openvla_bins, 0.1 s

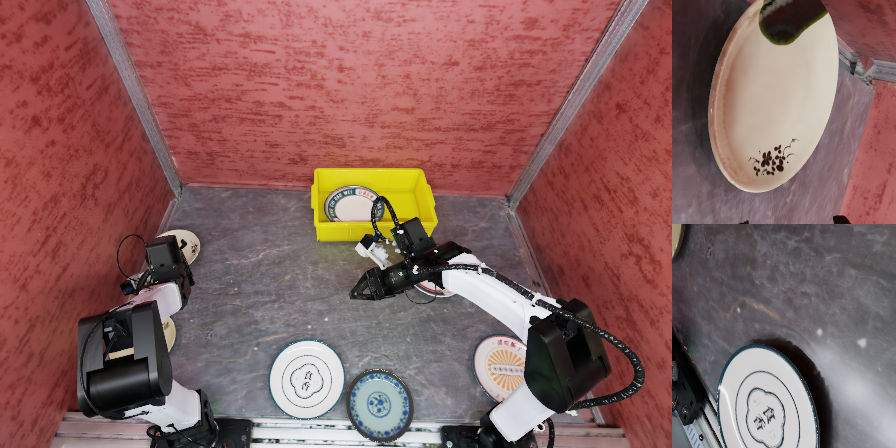R 51 160 809, -77 43 47, 56 9 82, 27. L -420 100 915, -40 -16 90, -27 -92 -28, 31. Camera 883, 4 -63 -78

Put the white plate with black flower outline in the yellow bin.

125 138 128 125 124 126 79 128 128 128 128 128 128 85
